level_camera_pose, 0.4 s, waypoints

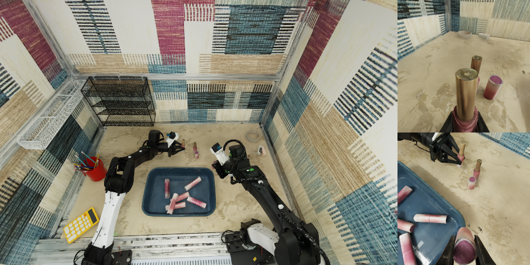R 97 730 440, -47 68 57, 76 -1 64, 24. L -85 853 631, 94 26 22, 24 -5 -97, 24. Camera 911, 1 75 66, 100 -2 0
R524682360453568557576499564024 L479713408594526522524495403024

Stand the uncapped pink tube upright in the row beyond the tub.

R529682368470576557588500547000 L484720406598518513514498401000
